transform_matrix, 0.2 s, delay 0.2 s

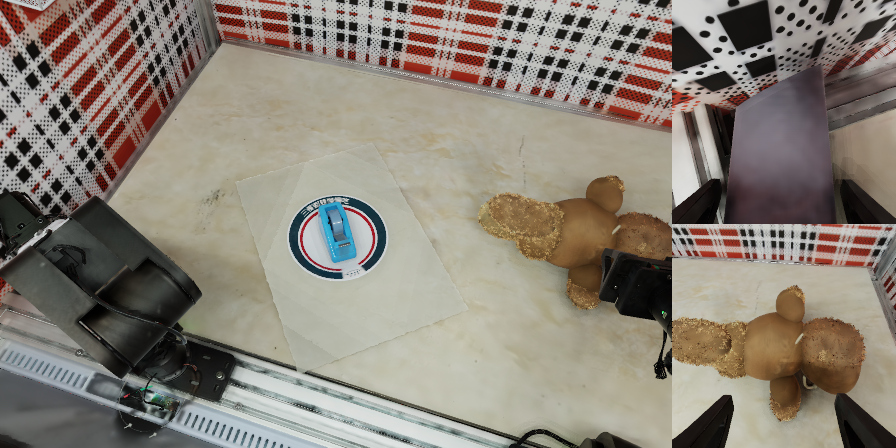R 271 -304 172, 85 10 -52, 12 -99 -1, 75. L 83 534 22, 19 52 -83, 94 -35 0, 85. Camera -125 -3 708, 52 16 -84, 29 -96 0
right matrix: 0.520 0.116 0.847 0.271 0.055 -0.993 0.103 -0.304 0.853 -0.007 -0.522 0.172; gripper: 0.075
left matrix: 0.295 0.936 0.190 0.083 0.779 -0.351 0.519 0.534 0.553 -0.005 -0.833 0.022; gripper: 0.085

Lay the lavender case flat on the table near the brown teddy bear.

right gripper: 0.076
left matrix: 0.296 0.936 0.188 0.081 0.784 -0.351 0.512 0.531 0.546 -0.004 -0.838 0.017; gripper: 0.058
